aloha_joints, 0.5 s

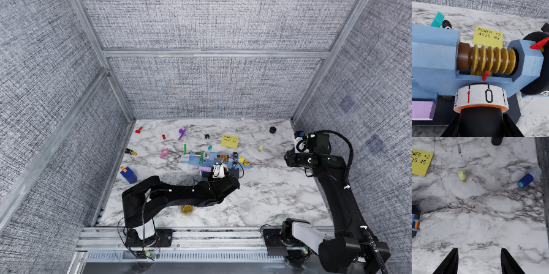R joints -8 63 62 -53 -5 -6, 286 -333 216, 60 -1 -80, -1 -100 0, 43. L joints -67 98 52 0 -45 -48, 268 -21 114, 85 -18 -49, -10 -98 18, 43. Camera -132 55 878, 63 0 -78, 0 -100 0
[-1.162, 1.709, 0.912, 0.000, -0.784, -0.841, 0.45, -0.148, 1.100, 1.082, -0.920, -0.088, -0.111, 0.46]

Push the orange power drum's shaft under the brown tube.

[-1.135, 1.720, 0.927, 0.008, -0.760, -0.824, 0.29, -0.148, 1.100, 1.082, -0.920, -0.088, -0.111, 0.46]
